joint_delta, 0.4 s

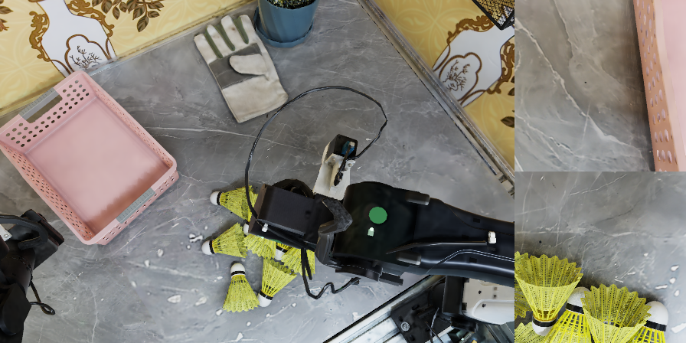R joints 45 84 71 -67 19 88, 241 -143 159, 37 -13 -92, -67 -72 -17, 88. L joints -8 95 63 -18 -10 -18, 436 271 125, 65 9 -75, 21 -97 7, 67. Camera 159 -3 745, 28 -16 -95, -49 -87 0

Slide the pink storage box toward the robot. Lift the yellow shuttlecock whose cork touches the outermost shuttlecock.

R553595668326375650499 L487617704302526436487
